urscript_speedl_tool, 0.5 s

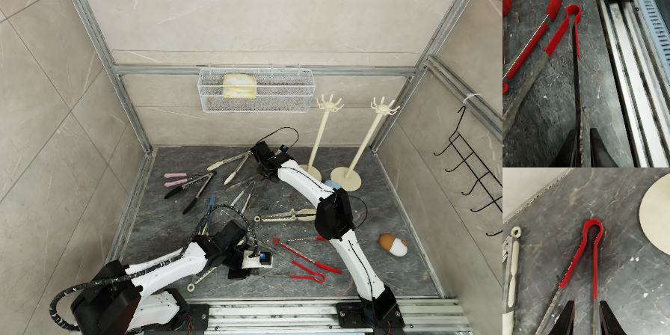R 96 806 644, 10 81 58, 85 24 -47, 25. L 26 814 237, 64 76 -8, -12 -1 -99, 14. Camera 886, 1 77 64, 100 -1 0

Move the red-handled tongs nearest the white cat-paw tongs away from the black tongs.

speedl(in_tool([0.000, 0.001, -0.001, -0.01, 0.01, 0.00]), a=5) # right
rq_move(186) # right
speedl(in_tool([0.000, 0.000, 0.000, 0.00, 0.00, 0.00]), a=5) # left
rq_move(217) # left
